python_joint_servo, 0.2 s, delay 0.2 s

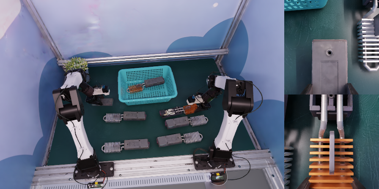R joints -11 114 73 -59 -29 -115, 317 -281 22, -9 51 -85, 98 18 1, 53. L joints 9 125 100 -75 28 106, 387 286 68, -9 -49 -87, -99 9 5, 45. Camera -193 48 936, 57 -1 -82, -7 -100 -3
right.servo_j([-0.189, 1.997, 1.277, -1.028, -0.506, -2.005])
right.gripper.move(0.053)
left.servo_j([0.153, 2.182, 1.753, -1.315, 0.486, 1.844])
left.gripper.move(0.045)

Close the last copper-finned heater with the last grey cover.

right.gripper.move(0.036)
left.servo_j([0.127, 1.957, 1.753, -1.446, 0.494, 1.767])
left.gripper.move(0.030)
